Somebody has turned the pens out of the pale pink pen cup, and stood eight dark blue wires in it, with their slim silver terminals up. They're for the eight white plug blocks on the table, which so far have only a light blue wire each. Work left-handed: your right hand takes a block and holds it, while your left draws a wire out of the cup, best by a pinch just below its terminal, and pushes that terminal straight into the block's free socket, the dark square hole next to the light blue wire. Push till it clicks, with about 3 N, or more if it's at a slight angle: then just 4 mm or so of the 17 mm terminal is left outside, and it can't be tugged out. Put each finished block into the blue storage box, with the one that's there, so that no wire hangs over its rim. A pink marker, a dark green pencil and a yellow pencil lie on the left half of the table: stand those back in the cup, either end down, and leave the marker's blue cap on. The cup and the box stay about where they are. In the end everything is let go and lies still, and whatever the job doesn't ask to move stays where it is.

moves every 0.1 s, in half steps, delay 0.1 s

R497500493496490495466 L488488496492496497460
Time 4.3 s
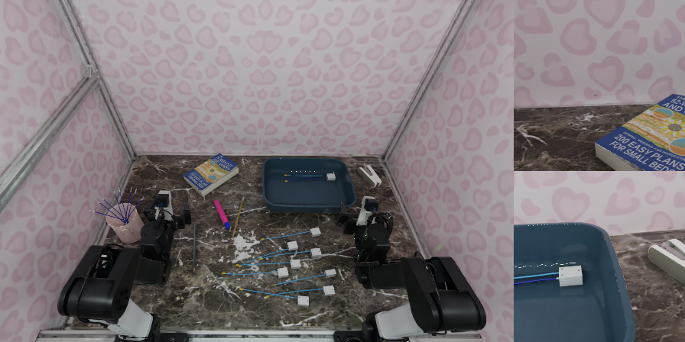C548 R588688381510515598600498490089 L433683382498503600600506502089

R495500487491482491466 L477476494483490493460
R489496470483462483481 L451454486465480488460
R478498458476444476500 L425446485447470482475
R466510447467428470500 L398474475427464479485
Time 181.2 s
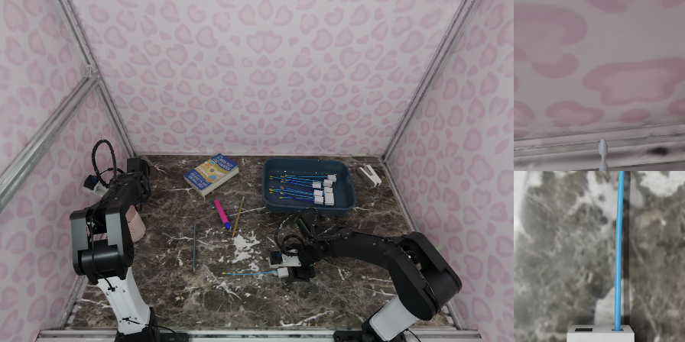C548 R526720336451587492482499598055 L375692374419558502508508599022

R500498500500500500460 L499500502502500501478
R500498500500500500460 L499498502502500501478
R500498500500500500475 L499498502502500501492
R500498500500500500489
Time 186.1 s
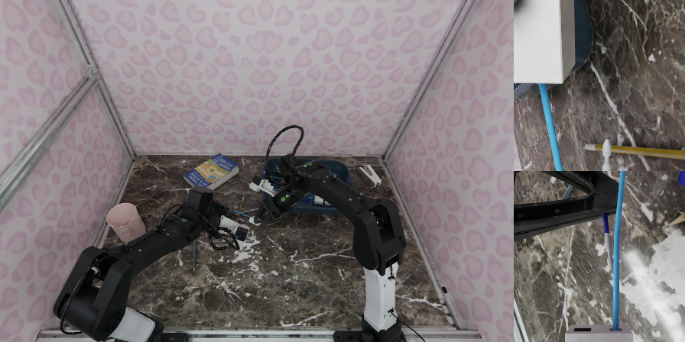C548 R503688364432568473541566563024 L485694372555565553471574439001

L529462503508508489499
L524468500507508490499
L517476500504506491499
L510482500503504492499
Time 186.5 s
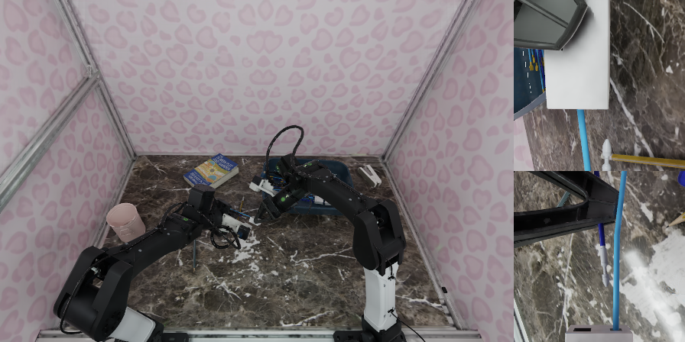C548 R503688364432568473541566563024 L488691373558562553472577442001

L506488499
L501492498
L500496500
L497496500
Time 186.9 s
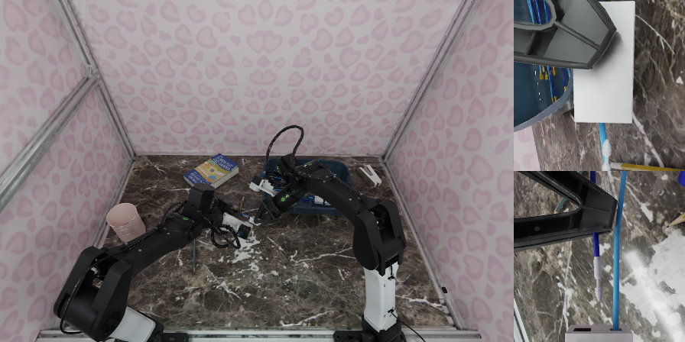C548 R503688364432568473541566563024 L489690373560560553473578443001

L497498500
hold
hold
hold
hold
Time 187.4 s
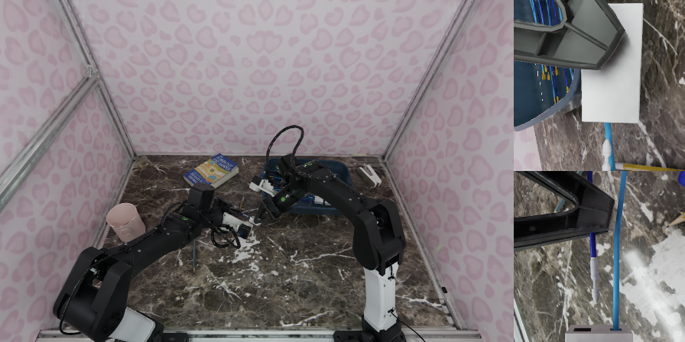C548 R503688364432568473541566563024 L489689373561559553473578444001

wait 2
L501500496498504499499
L503496492496508495499
L507496490496508495499
L507498490498506496499
L505500493
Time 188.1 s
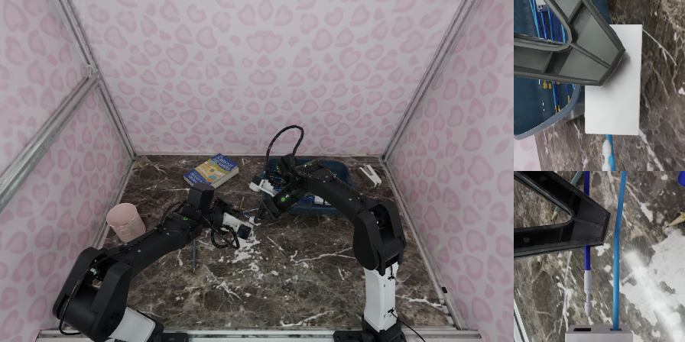C548 R503688364432568473541566563024 L491689372563558551473578444001

L505500493
L503502495
L502502497
hold
L500504497
L500504497
hold
L500504497
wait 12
L503500500
L504500498
L505500496
L508500496
L512500494
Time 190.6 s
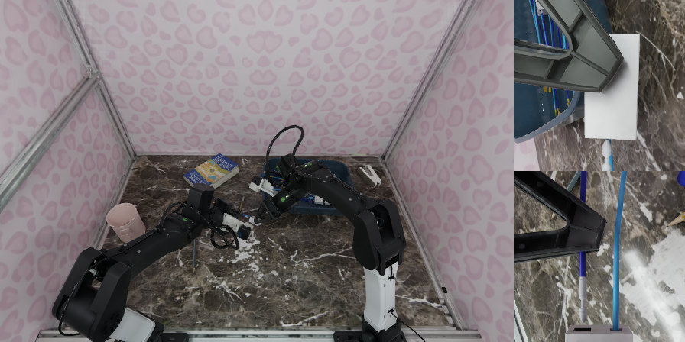C548 R503688364432568473541566563024 L491689371564558550473578443001

L511498495
R494498505503500502490 L513498492501502498499
R490496510505500506490 L518498488501504498499
R481490521512498511490 L529496476498512496499
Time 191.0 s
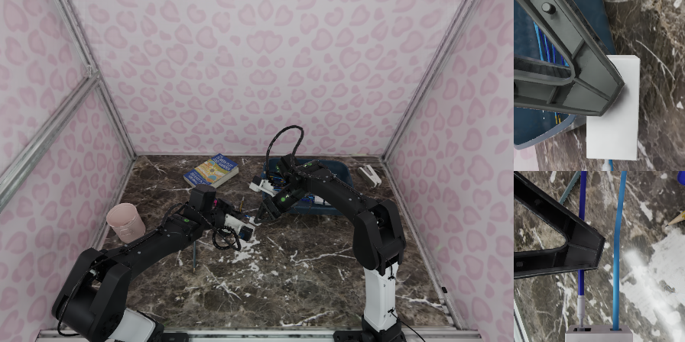C548 R503688364432568473541566563024 L493689370565558550474578444001

R469482530519498515490 L540494464497518493499
R469482530519498515490 L536494466497518493499
R473484532519500515490 L532494468496516495499
R490494518508500506490 L512502486497506498499
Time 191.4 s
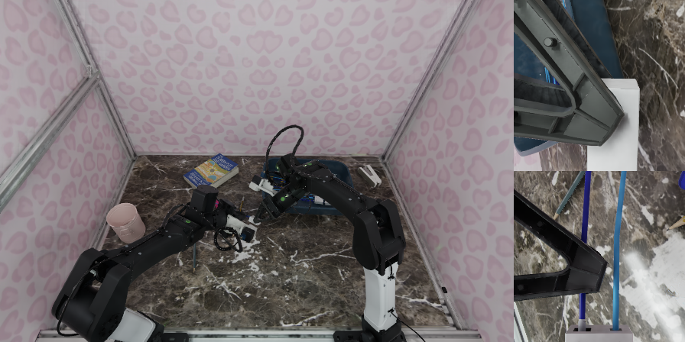C548 R503688365432568473540566563024 L494688369566557550474579445001

R505502503500502500490 L496504499498496503499
R504502501 L488506506499494504499
R504502498498500499490 L482508512501492506499
R503502500 L479508512501492506499
R501502498 L483508510501492506499
R503502500 L483508510501492506499
R501502498 L484508509500492507499
L484508509500492507499
L483508510501492506499
L483508510501492506499
L487506508501494506499
L487506508499494504499
L489506505499496504499
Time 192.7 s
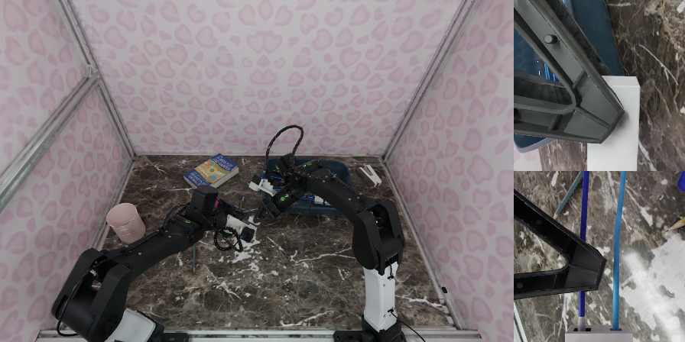C548 R503688365432568473540566563024 L494688370565557551474579444001

L489506505
L489506505
L492504504
L492504504
R504500498 L492504504
R504500498 L492504504
R504500498 L492504504
R504500498 L494502505
R504500498 L494502505500496503514
R502500497 L494502505500496503507
L495500504
R496498502 L522490493502508494500
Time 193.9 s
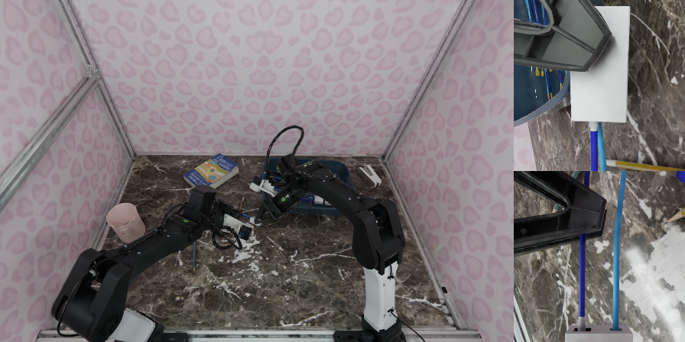C548 R504689364433568472542567562024 L489691372558561554474577442008

R493496503 L530486489501512491500
R493496503 L527486489501512491500
R493496503 L526486491503512492500
R495496504 L515480486503510492500
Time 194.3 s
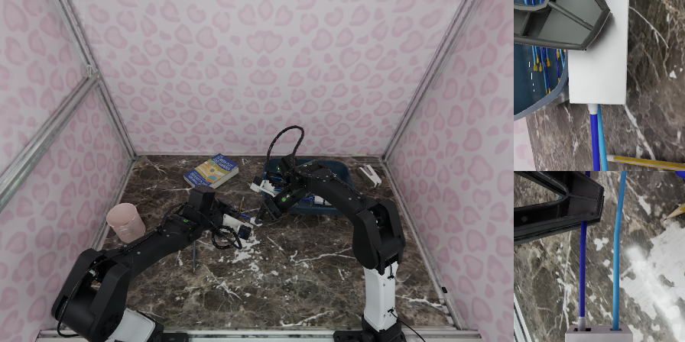C548 R504689364433568472542567561024 L489691372558561554473577442005

R495496504 L499476484502506494500
R515496518512498501490 L479472485497494493535
R532496532518496498490 L464474482493482493535
R569494562535490495490 L457494492482460487519
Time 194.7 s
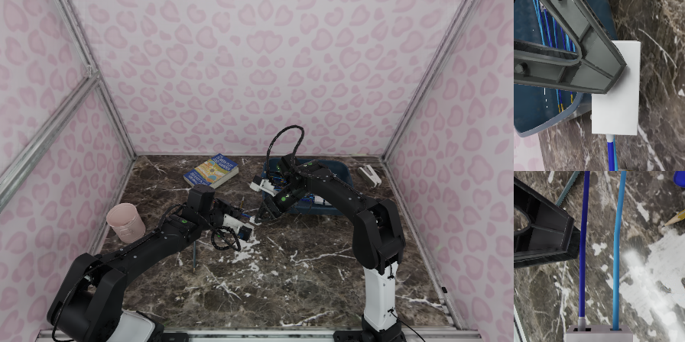C548 R504689365432569473541565564024 L490686370562558553475579444030

R600488591547486492490 L451516505470442484500
R620488608558482490490 L450538523460424480500
R627500605559478485490 L452546535457412477500
R627512598557474481490 L453548540457406475500
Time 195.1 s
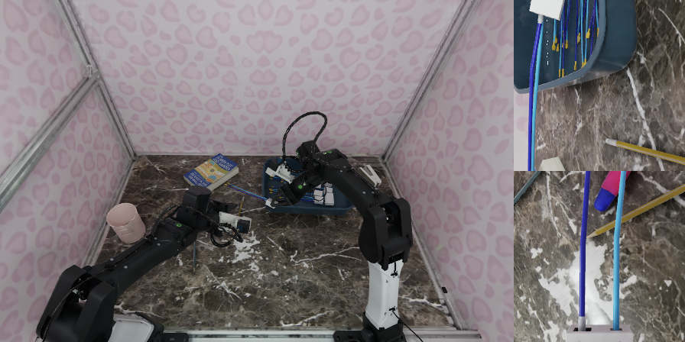C548 R519684381433574491539545580024 L486685370554558561496574433040

R623514596557472481490 L453552543455402474500
R621512599559472482490 L451544549458398473500
R623508600559472482490 L452530552461396473500
R620506603559472482490 L451528549463396472500
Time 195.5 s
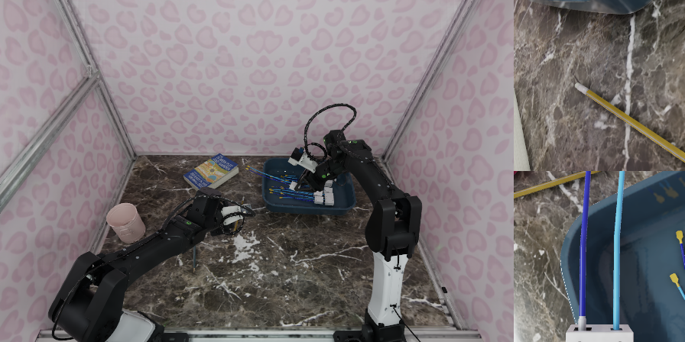C548 R542683401439579512533511594024 L481692377531569566539554425040

R617506606560472483490 L449534542461396473500
R602524598553474481490 L448540537459398474500
R589540593545478478490 L447542531458398476500
R559576580528484473490 L446542528457398477500
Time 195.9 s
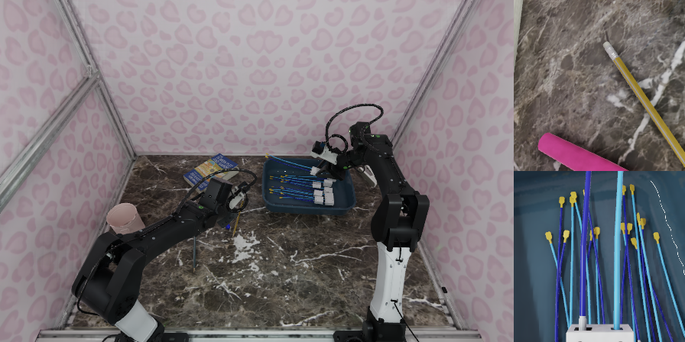C548 R559683415443578528525484596024 L478695384515576563572535440040

R540604569516492470490 L444546524457398477500
R519630557504498466490 L442548520456398479500
R512640552498504464490 L435550516455398481500
R502636546496506468490 L435550513454398482500
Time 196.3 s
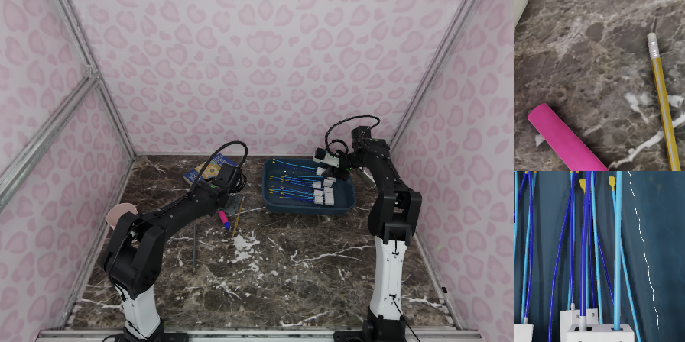C548 R566697425453582532518473595024 L476699390503587550595513472040

R501624540495506472490 L438550508454400482500
R504584532498506482490 L443550504452404481500
R506550526501506488490 L446550497452408481500
R504530512497504493490 L453544487458424487500
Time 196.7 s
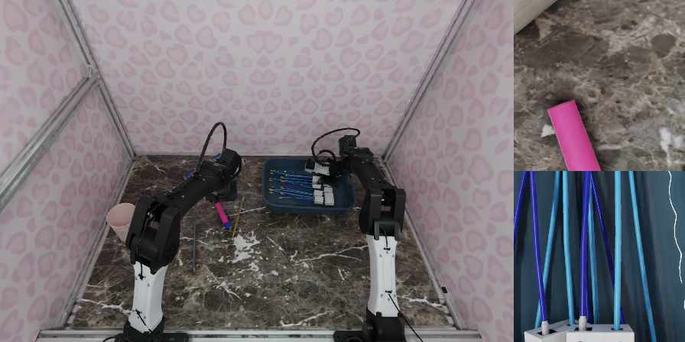C548 R566713431464588532515472595024 L471703398496594533599498516040

R499530504496504495490 L460538477463442494500
R498528499495504497490 L468530468471462499500
R498528496492502497490 L475522470479476505500
R496526495491502499514 L474520474485486507500
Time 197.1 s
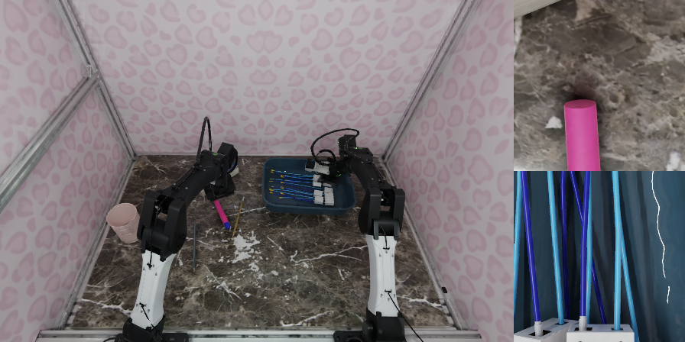C548 R567714432466588534515470594024 L469706399498598520591494540040

R496526492491502499509 L474518482487490508500
R495524489491502499506 L476516486490492508500
R495520489493502500500 L476516486490492508500
R495518489493502500500 L478514490491494509500
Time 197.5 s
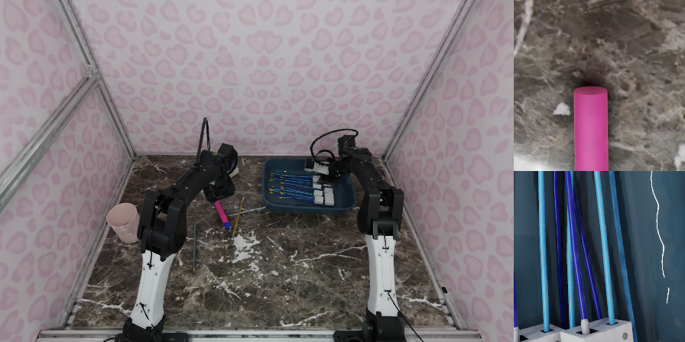C548 R567714433467588534516470594033 L469707397497598517590495543040

R498518489493502500500 L482512495494496508500
R500518490493500500500 L487506498498498506500
R499494484 L493500500
R498470479 L496498502
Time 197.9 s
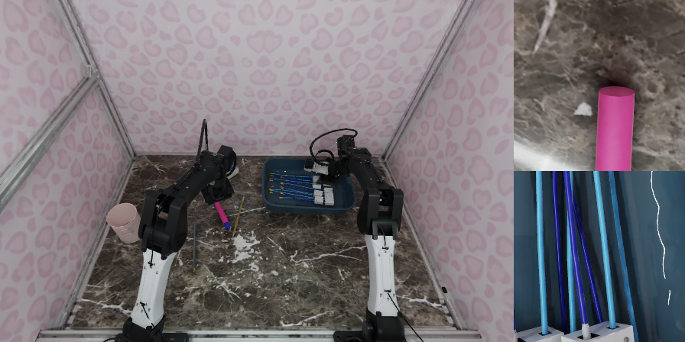C548 R567715433467588534517470594033 L466709396494599513589499546040

R499420463496500502500
R499370448498502503500
R511336439498508513500
R521308446506514523500
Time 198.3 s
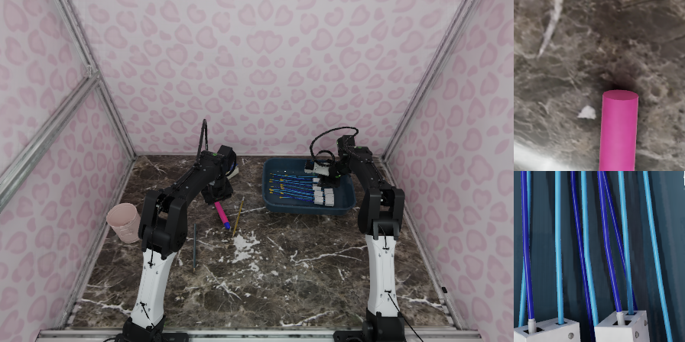C548 R567712427467590527517478596033 L466709396493599514589500546040

R538316453507526539500
R552342453504536554500
R562372456498542562500
R558384462498544567500
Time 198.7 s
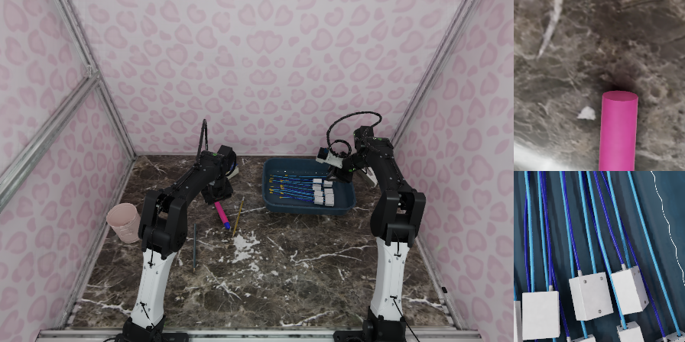C548 R572694419457586528533486593033 L466709396493599514589500546040

R535390481506534555500
R516392491512524545500
R502400504519512528500 L500496500
R493410507522504518500 L500496500
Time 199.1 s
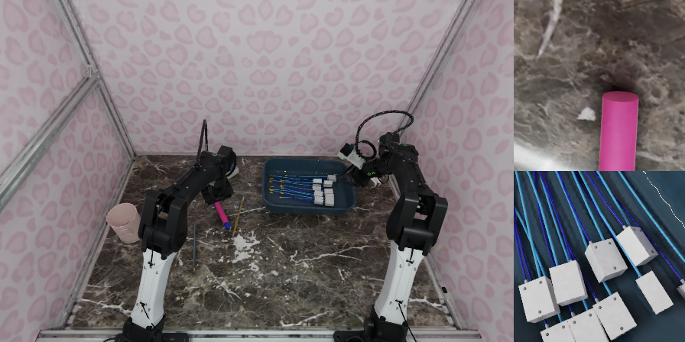C548 R581689414444577531553504585033 L466709396493599514589500546040

R497418508524500512500 L500496500
R500422507524500507500 L500496500
R500424507524500504500 L501496498
R500432507522500503500 L501496498
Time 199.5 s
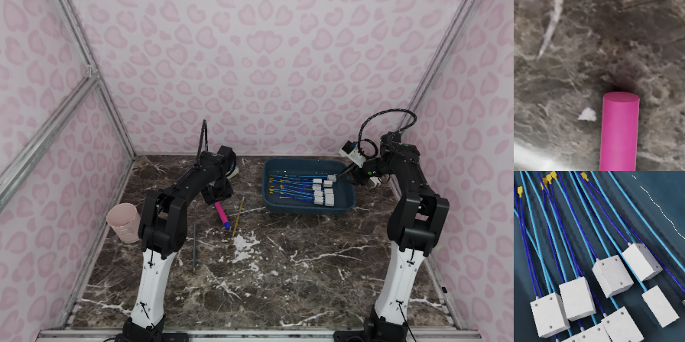C548 R580686414441573533554506584033 L466709396493599514589500546040

R502450504516500501500 L502494501
R505478503507500500500 L502492501
R506500502 L502492501
R503508502 L502492501
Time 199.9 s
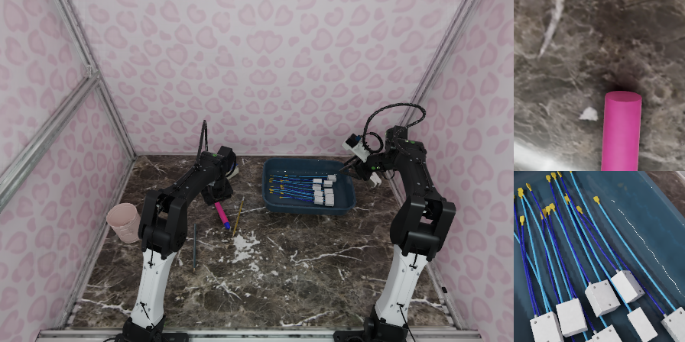C548 R580677414440569539554499584033 L466710396493599513589500546040

R502508501 L502494501
R502508501 L502494501
R502508501
R502508501
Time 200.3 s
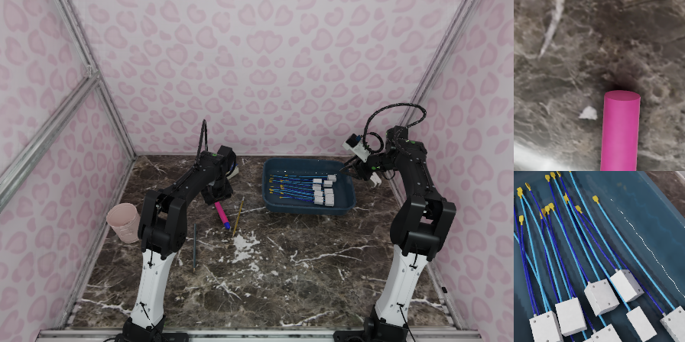C548 R580677414440569539554499584033 L466709396493599514589500546040

R502510501
R502512501
R502512501
R502512501
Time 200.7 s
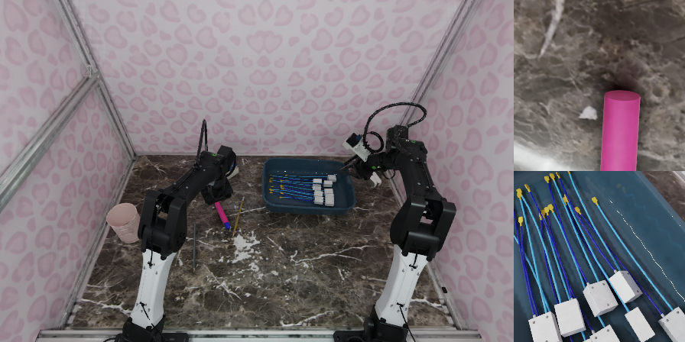C548 R580677414440569540554499584033 L466709396493599514589500546040

R500508500
R500504500
hold
hold
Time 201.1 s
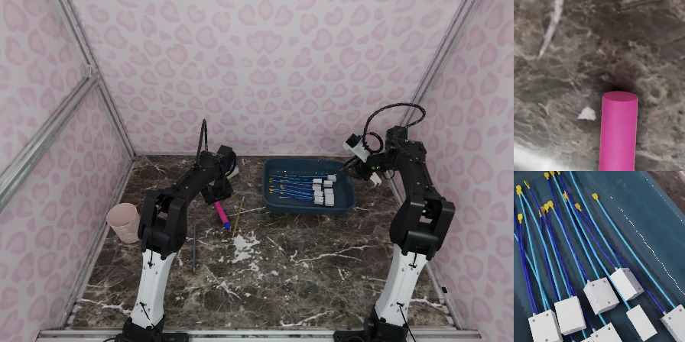C548 R580678415440570539554500584033 L466709396493599514589499546040

hold
L500512507496502499500
L498522513492504497500
L496548524487506494500
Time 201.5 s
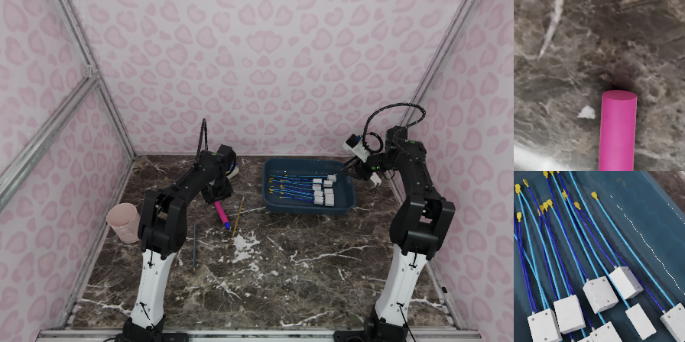C548 R580678415440570539554500584033 L466707397494599515589498546040

L492586526477508494500
L490612515473508496500
L493612503474508499500
L500586490481508499500
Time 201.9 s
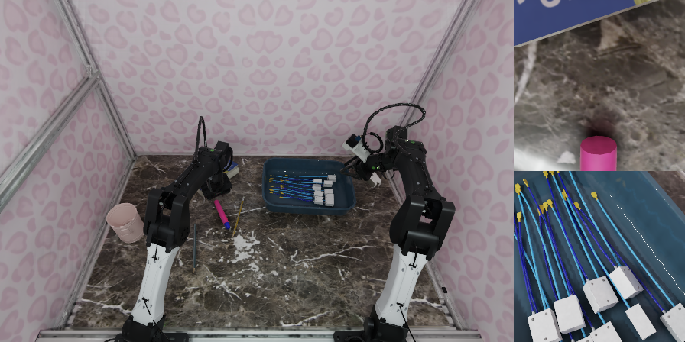C548 R580678415440570539554500584033 L465713403498599511590497544040

L505560493488506499500
L503546495493504500500
L501544496493502500500
L499544494492502501500
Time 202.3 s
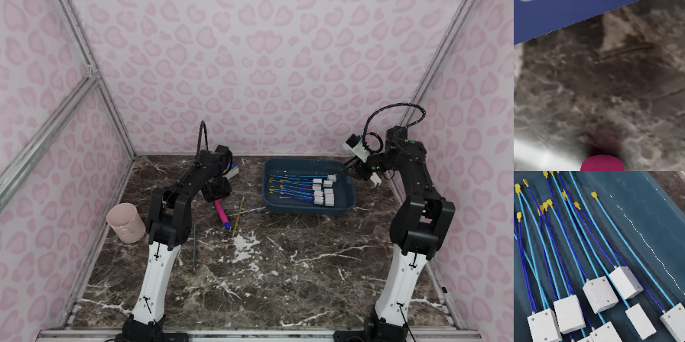C548 R580678415440570539554500584033 L465717402499600509590498543040

L500544493492502501500
L499544492492502501500
L499544492492502501500
L499542492492502501500
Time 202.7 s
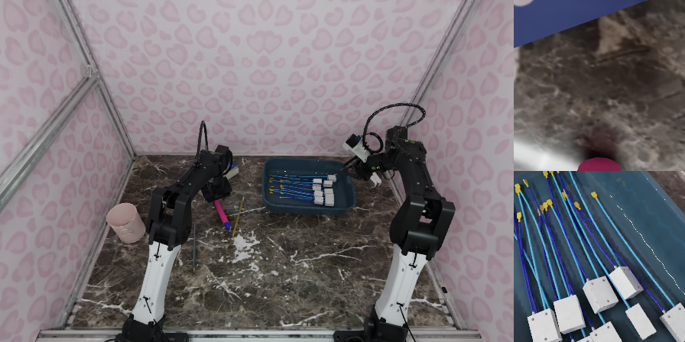C548 R580678415440570539554500584033 L465717403499600509590497543040

L499536492492502501500
L499520494
hold
hold
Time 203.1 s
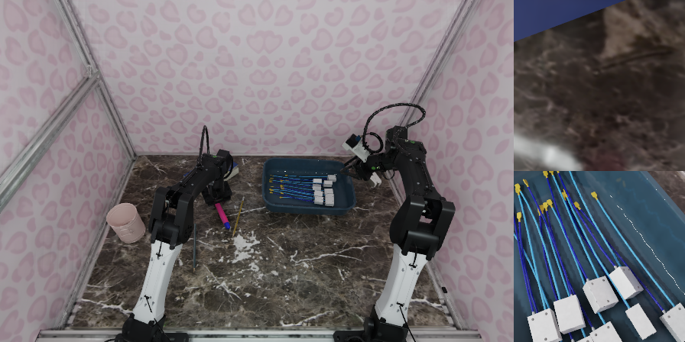C548 R580678415440570539554499584033 L465722402498600505591500542040

hold
L500498500500500500469
L500498500500500500469
L498500499500500500483
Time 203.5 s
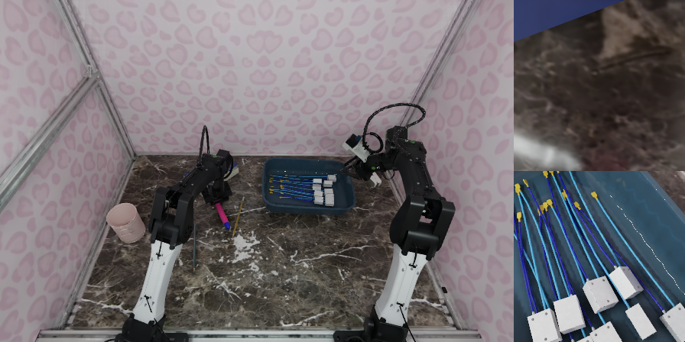C548 R580678415440570539554499584033 L465722402498600505591500542022

L498498499500500500491
L498498499500500500491
L498500499500500500491
L496482509509498504490
L493464520519498511490
L480424515533498516490
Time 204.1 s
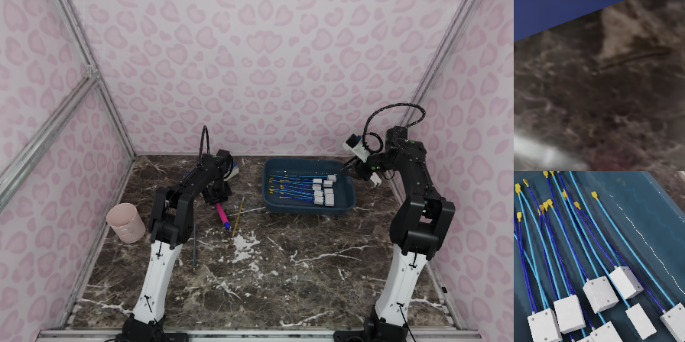C548 R580678415440570539554500584033 L465722402498600505591499542018

L464384509544498521490
L432348504558496526490
L418318509571498525490
L395310510579500526490
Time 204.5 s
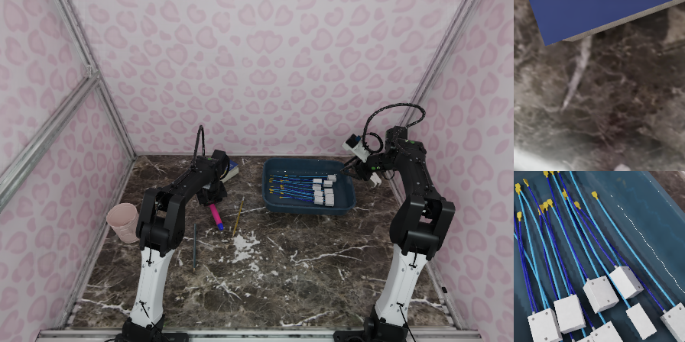C548 R580678415440570539554500584033 L458713398489598518591502542018

L379314513583500528490
L362320516583498531490
L361320518584498534490
L368322518583502531490
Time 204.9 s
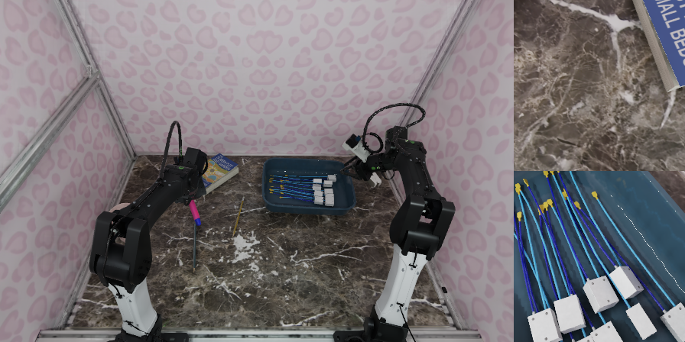C548 R580678415440570539554500584033 L440691393479585547591500542018

L373320514584506529490
L365334508577508529490
L361344503571510528490
L359368499562512526490
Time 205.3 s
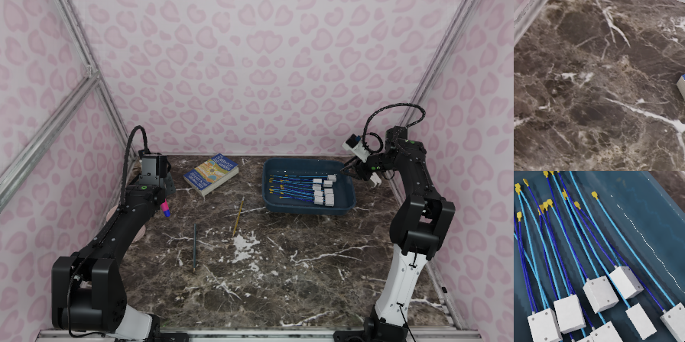C548 R580678415440570539554500584033 L416674390468563571591498542018

L360386495554514523490
L378412493546514522490
L397426494541514521490
L448450501532514517490
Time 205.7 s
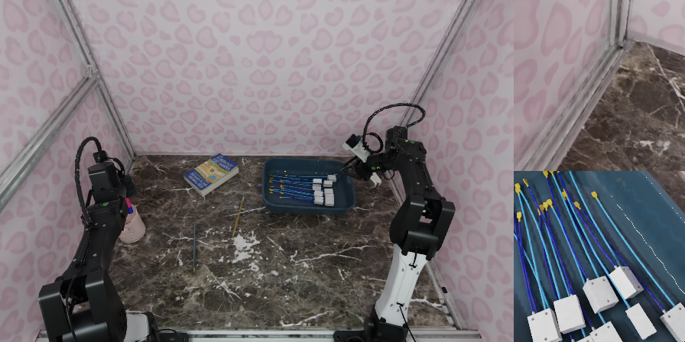C548 R580678415440570539554500584033 L389667386462549579589498545018

L484466506524512514490
L505462513521510512490
L509454516519508511490
L506446516519506511490
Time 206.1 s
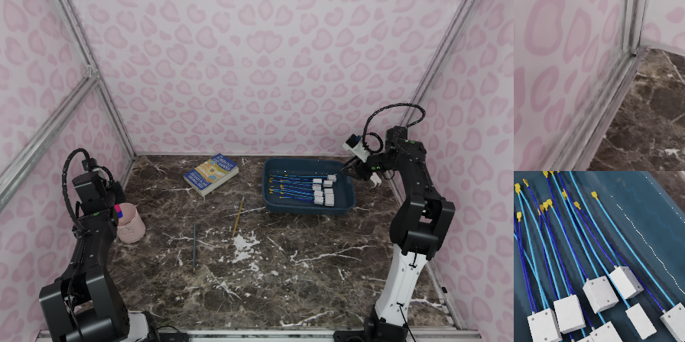C548 R580678415440570539554500584033 L384670384462545581590499543018

L505446513519504508490
L504450512517504507490
L505452511517504507490
L505454511515504506490
